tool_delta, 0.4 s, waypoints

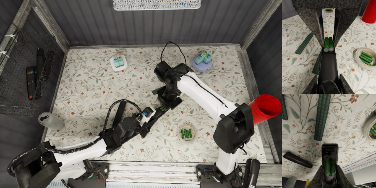R 65 738 280, -18 97 -14, 63 0 -78, 19. L 5 752 230, 70 45 56, 63 0 -78, 34. Camera 868, -6 90 43, 100 6 0

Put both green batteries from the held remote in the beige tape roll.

R503500500500502500481 L503500500500502500466
